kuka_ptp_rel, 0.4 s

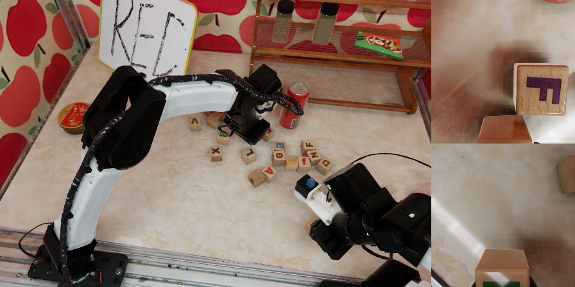R joints 41 43 28 -55 -2 -4, 120 -193 69, 24 24 -94, 71 -70 0, 30. L joints -43 129 100 -42 -2 -5, 378 -38 33, 27 -19 -94, -61 -80 -1, 30. Camera -118 -8 695, 57 7 -82, 12 -99 0

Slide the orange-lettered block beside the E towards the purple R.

R: GRIP(18.4)
L: PTP_REL {A1 0.79, A2 2.10, A3 -1.56, A4 1.34, A5 0.30, A6 0.42}
L: GRIP(18.4)
